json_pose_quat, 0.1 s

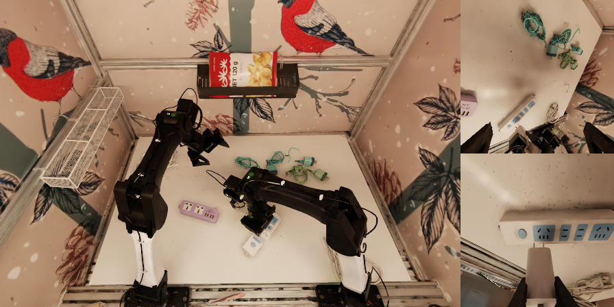R 186 -31 112, -17 -16 -97, 72 -69 -2, 27. L 413 117 249, 16 -58 -79, 31 -73 60, 92. Camera -119 68 882, 64 0 -77, -1 -100 -1
{"right": {"position": [0.186, -0.031, 0.112], "rotation": [0.038, 0.913, 0.391, -0.112], "gripper": 0.027}, "left": {"position": [0.413, 0.117, 0.249], "rotation": [0.319, 0.931, 0.176, 0.026], "gripper": 0.092}}

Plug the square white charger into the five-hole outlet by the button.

{"right": {"position": [0.185, -0.038, 0.105], "rotation": [0.052, 0.906, 0.403, -0.119], "gripper": 0.000}, "left": {"position": [0.402, 0.113, 0.244], "rotation": [0.330, 0.912, 0.237, -0.050], "gripper": 0.093}}
